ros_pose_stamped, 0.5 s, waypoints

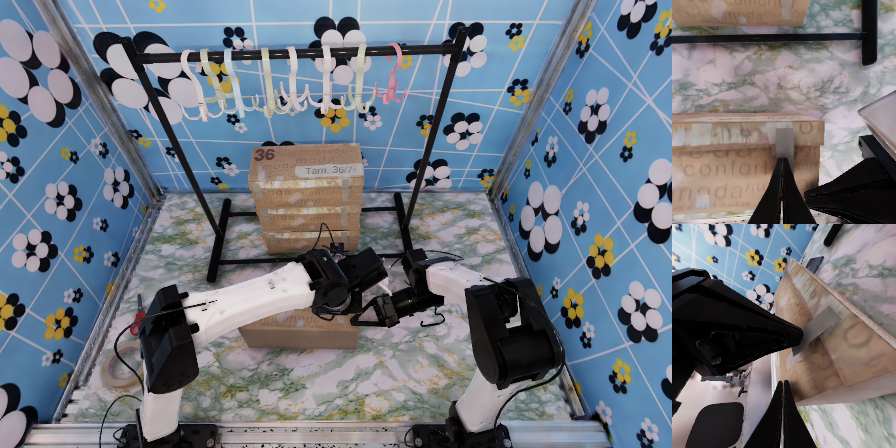R 218 -91 136, -24 93 -29, 50 -14 -86, 0. L 258 -52 150, 37 -6 -93, -2 -100 5, 0. Camera -118 -51 879, 64 1 -77, 0 -100 -1
right_pose: {position: {x: 0.2183, y: -0.0912, z: 0.1360}, orientation: {x: -0.752, y: -0.282, z: -0.064, w: 0.592}}
right_gripper: {position: 0.0000}
left_pose: {position: {x: 0.2579, y: -0.0524, z: 0.1498}, orientation: {x: 0.981, y: -0.005, z: 0.190, w: 0.029}}
left_gripper: {position: 0.0000}

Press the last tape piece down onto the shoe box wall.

right_pose: {position: {x: 0.2188, y: -0.0918, z: 0.1265}, orientation: {x: -0.761, y: -0.300, z: -0.070, w: 0.572}}
left_pose: {position: {x: 0.2599, y: -0.0551, z: 0.1531}, orientation: {x: 0.979, y: 0.008, z: 0.199, w: 0.042}}
